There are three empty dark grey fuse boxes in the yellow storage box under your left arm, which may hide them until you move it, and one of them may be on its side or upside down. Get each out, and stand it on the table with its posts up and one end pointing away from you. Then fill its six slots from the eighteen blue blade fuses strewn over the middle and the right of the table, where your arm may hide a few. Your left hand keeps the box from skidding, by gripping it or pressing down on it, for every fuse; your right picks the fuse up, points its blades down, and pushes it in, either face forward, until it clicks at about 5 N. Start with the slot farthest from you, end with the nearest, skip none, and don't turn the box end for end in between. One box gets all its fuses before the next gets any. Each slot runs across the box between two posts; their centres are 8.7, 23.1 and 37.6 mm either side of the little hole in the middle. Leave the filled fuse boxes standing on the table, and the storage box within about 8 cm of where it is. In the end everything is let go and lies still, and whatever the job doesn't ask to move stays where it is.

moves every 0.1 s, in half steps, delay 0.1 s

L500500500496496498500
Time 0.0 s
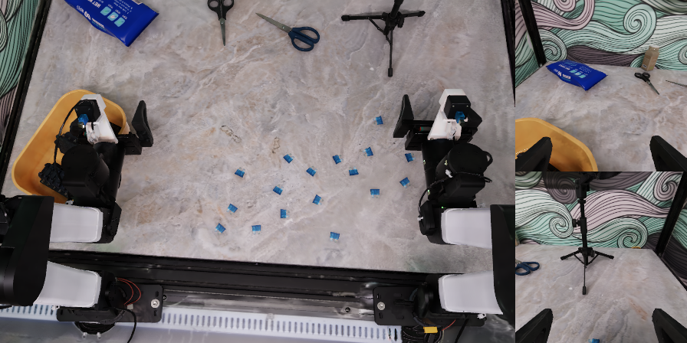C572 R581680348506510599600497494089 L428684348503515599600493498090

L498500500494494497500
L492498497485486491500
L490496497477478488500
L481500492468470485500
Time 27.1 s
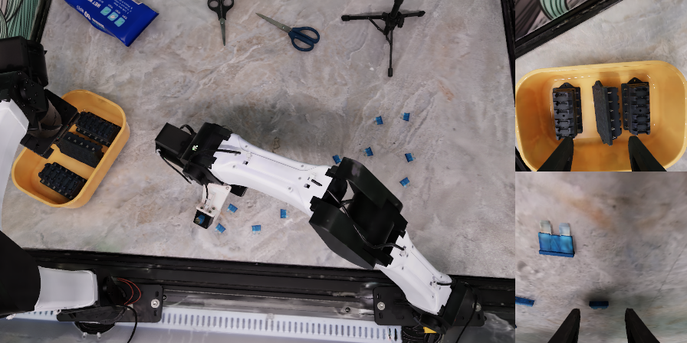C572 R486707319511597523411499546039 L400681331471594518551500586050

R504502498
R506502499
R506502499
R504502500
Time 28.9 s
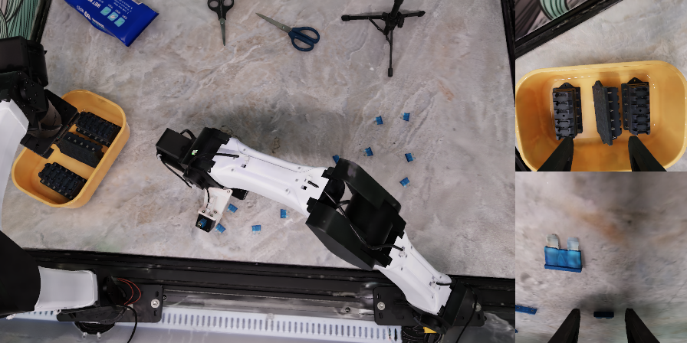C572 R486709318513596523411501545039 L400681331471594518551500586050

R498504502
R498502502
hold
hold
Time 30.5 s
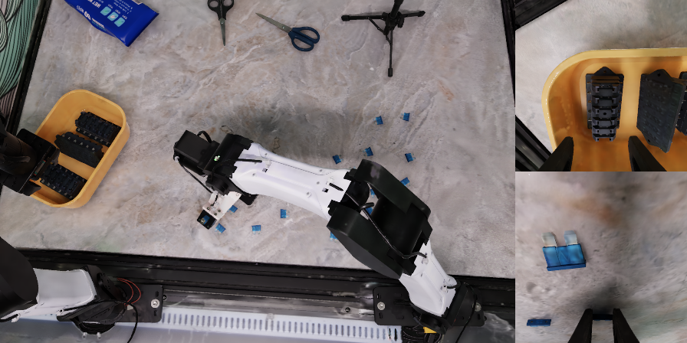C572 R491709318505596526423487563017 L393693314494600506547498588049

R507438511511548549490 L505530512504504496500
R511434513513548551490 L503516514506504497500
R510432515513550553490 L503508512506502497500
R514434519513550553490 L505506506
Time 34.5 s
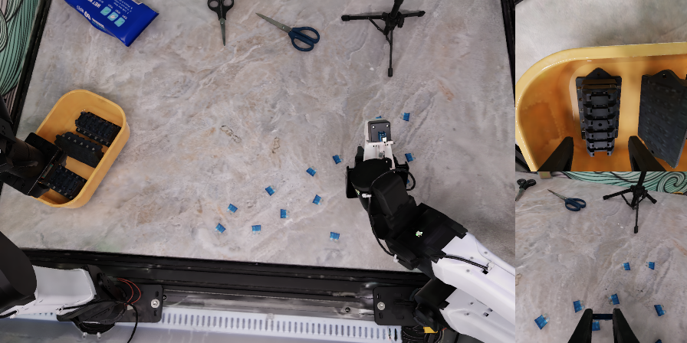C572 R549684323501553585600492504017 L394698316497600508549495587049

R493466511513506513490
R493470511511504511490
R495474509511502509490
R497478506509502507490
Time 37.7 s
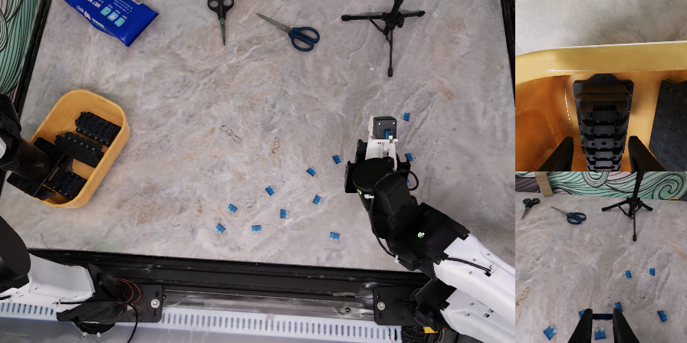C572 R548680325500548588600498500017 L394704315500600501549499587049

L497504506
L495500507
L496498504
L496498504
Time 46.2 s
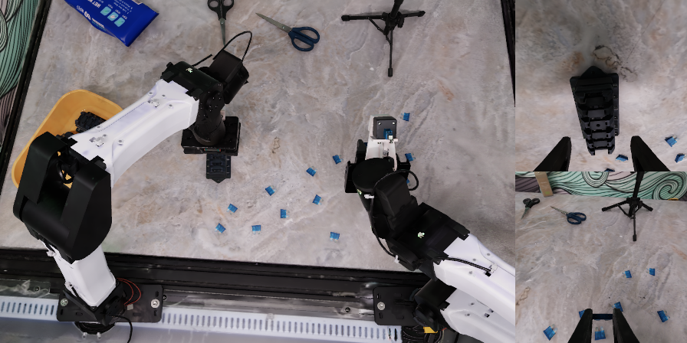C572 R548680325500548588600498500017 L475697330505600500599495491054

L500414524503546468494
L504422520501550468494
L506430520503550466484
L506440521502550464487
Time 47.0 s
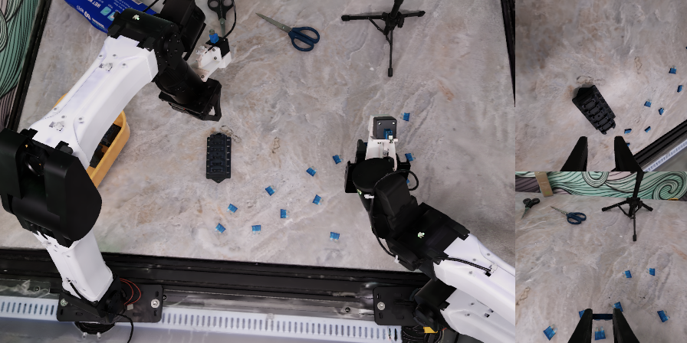C572 R548680325500548588600498500017 L475682342532594494581469450020

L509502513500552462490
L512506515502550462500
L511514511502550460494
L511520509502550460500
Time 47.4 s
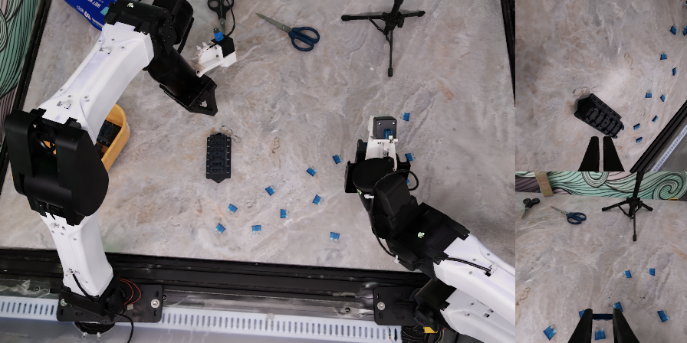C572 R548680325500548588600498500017 L475685345543589484562458433002

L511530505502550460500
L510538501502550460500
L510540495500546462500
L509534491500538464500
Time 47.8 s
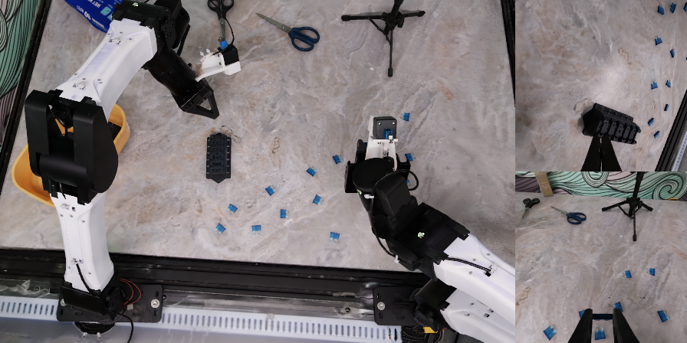C572 R548680325500548588600498500017 L476694347550582473537451421000

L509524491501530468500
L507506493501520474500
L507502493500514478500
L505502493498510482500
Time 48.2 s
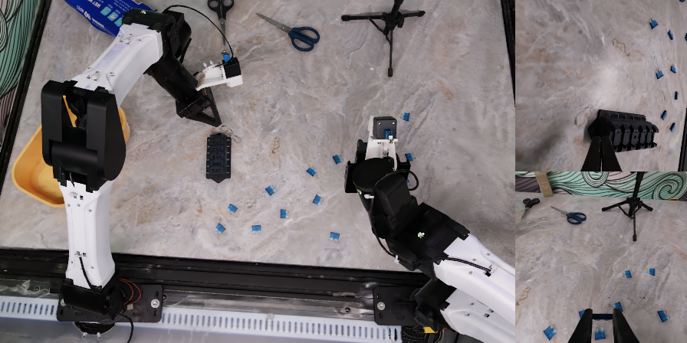C572 R548680325500548588600498500017 L476701346554577465519449416000

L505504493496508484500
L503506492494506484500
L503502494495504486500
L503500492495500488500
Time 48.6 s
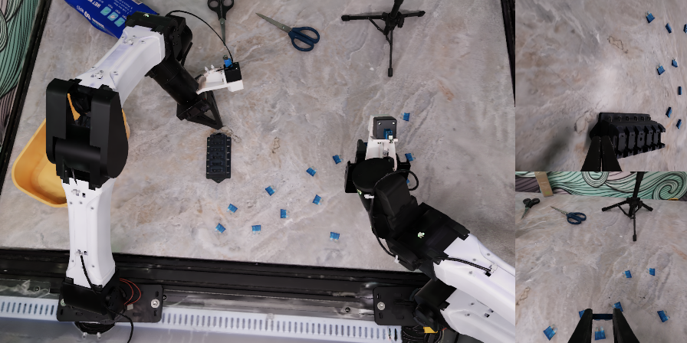C572 R548680325500548588600498500017 L477703345554575463512449415000

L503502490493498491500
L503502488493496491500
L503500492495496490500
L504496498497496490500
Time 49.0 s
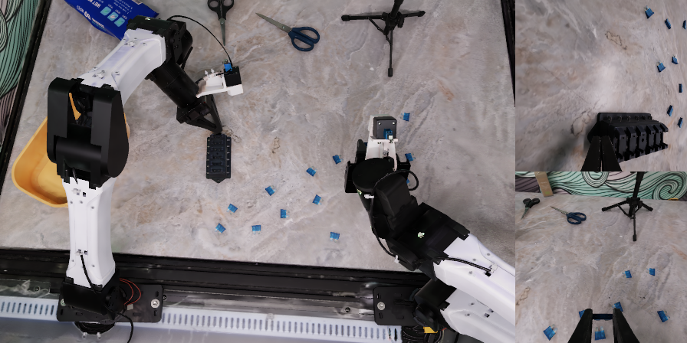C572 R548680325500548588600498500017 L476705343554574461510448415000

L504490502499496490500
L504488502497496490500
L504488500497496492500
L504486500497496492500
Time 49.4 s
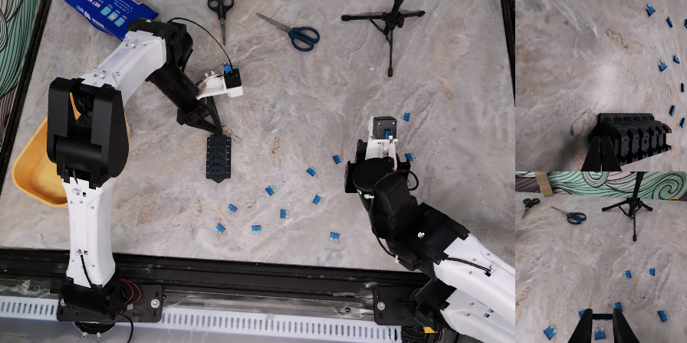C572 R548680325500548588600498500017 L476706343555574461510448415000

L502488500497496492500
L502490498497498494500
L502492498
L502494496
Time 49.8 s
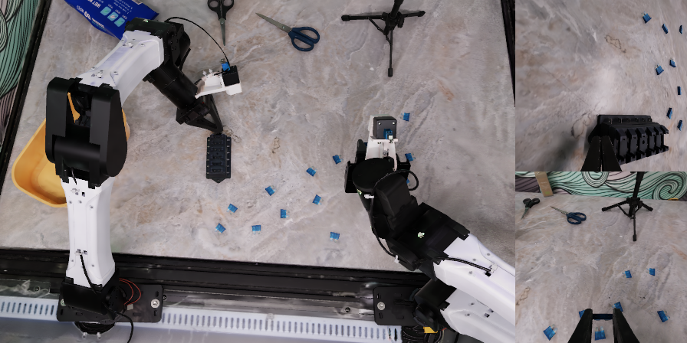C572 R548680325500548588600498500017 L477705344558572462509447415000

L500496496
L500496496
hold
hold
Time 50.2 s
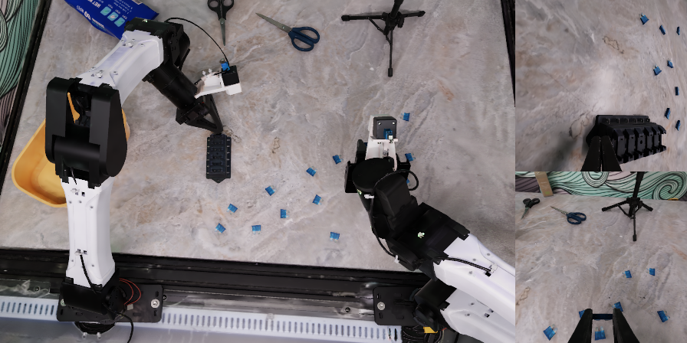C572 R548680325500548588600498500017 L477704343558571461509447416000

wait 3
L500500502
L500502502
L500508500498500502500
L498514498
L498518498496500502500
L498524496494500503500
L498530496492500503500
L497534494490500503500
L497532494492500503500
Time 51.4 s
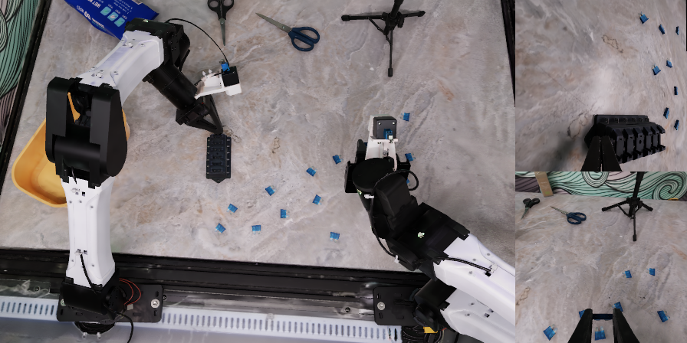C572 R548680325500548588600498500017 L477705343558571460509445417000

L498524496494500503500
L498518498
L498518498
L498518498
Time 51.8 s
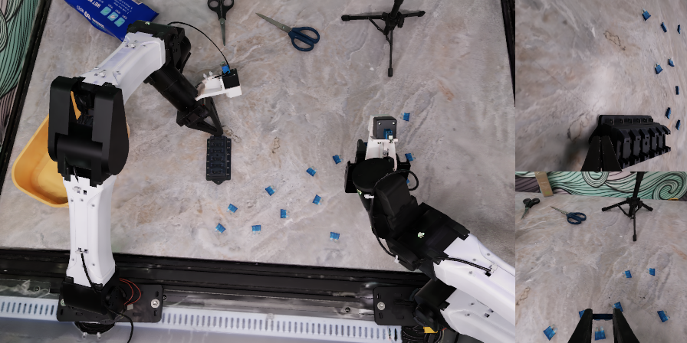C572 R548680325500548588600498500017 L477706343558570459509444418000

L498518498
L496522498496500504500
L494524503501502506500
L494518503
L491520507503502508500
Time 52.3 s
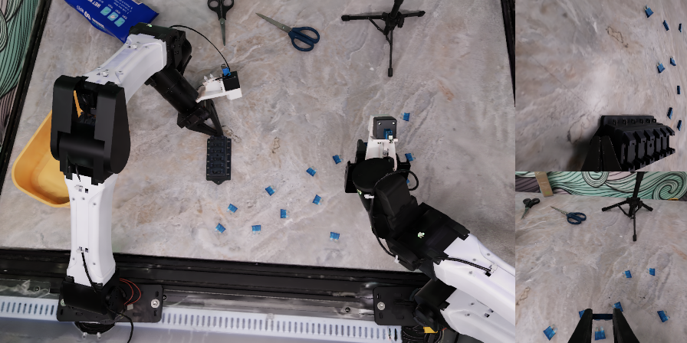C572 R548680325500548588600498500017 L477708342558570458510443419000

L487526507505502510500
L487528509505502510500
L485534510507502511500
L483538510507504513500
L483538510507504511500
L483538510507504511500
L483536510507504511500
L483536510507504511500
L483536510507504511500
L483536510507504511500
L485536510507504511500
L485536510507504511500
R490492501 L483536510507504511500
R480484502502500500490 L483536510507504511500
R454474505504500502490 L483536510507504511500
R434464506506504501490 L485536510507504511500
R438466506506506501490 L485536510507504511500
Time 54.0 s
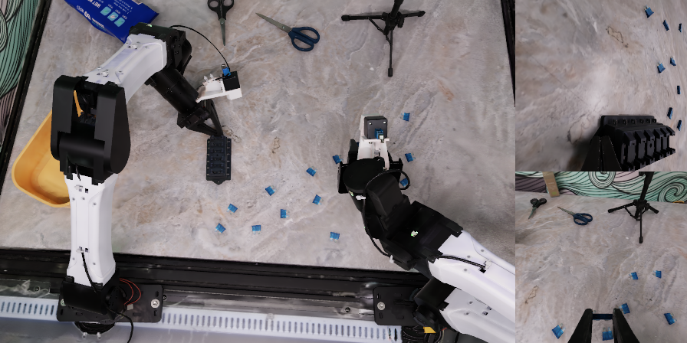C572 R543678325498548588600498504017 L477708342558570458510443419000

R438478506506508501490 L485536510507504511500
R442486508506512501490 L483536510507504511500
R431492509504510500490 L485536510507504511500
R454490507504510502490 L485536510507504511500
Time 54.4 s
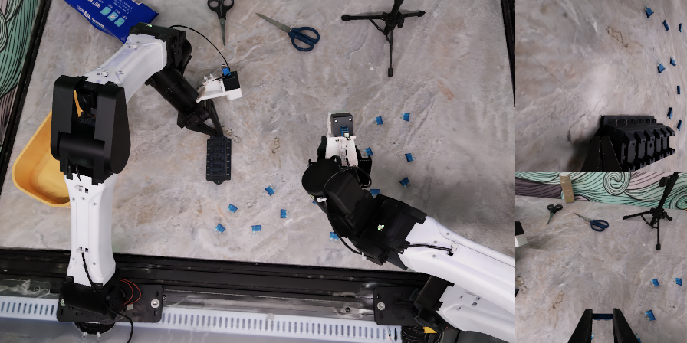C572 R529676326497546589600497505017 L477708342558570458510443419000

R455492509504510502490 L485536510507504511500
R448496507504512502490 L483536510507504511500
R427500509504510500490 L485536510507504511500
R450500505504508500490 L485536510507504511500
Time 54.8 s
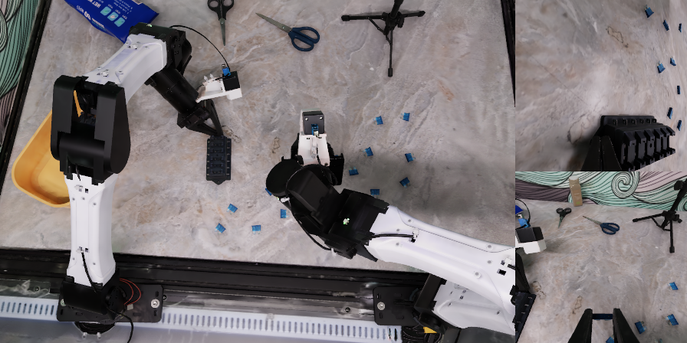C572 R518676327497544590600498504017 L477708342558570458510443419000

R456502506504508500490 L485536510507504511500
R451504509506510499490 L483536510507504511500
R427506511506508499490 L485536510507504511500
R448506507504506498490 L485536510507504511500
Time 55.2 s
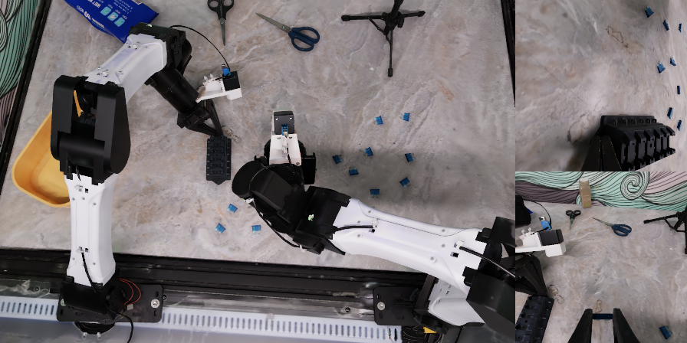C572 R507677328498543590600499503017 L477708342558570458510443419000

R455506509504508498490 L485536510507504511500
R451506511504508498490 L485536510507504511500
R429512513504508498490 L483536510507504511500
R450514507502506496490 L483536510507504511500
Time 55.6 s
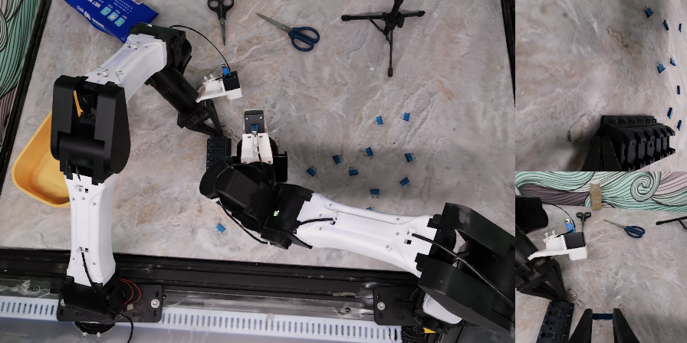C572 R496678330498542591600500503017 L477708342558570458510443419000

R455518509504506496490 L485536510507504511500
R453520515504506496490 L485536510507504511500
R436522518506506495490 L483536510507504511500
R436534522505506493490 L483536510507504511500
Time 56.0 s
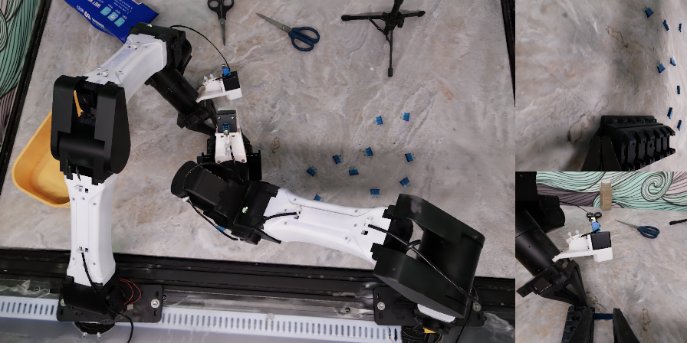C572 R485680332497540591600500503017 L477708342558570458510443419000

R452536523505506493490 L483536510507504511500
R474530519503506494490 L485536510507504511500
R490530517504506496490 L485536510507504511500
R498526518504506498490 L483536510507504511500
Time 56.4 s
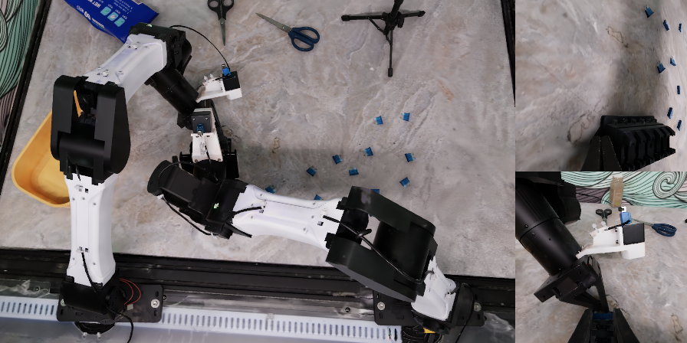C572 R476686335498540592600499503017 L477708342558570458510443419000

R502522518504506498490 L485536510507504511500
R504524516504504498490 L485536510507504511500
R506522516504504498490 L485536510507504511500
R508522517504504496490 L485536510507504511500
